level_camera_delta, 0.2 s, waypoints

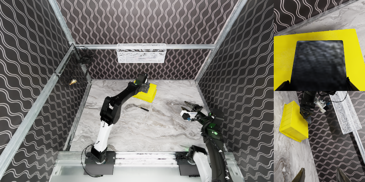R 311 641 391, -55 15 82, 28 -89 35, 44. L 53 759 656, 25 71 66, 90 8 -42, 75. Camera 902, 0 78 62, 100 0 0

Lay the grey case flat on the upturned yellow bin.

R500500500500499500501 L512500518504504496489
